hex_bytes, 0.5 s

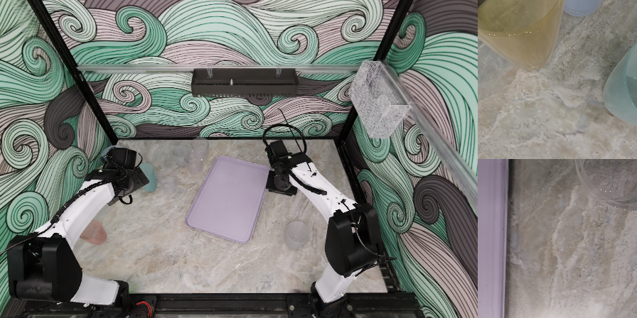R 146 739 484, 6 95 32, 97 2 -25, 37. L -407 719 481, -37 81 46, 76 -2 65, 96. Camera 877, 0 76 65, 100 1 0

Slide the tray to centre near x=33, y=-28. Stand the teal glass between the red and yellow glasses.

74065F87A7E974A8249FA868A717C484E801797000
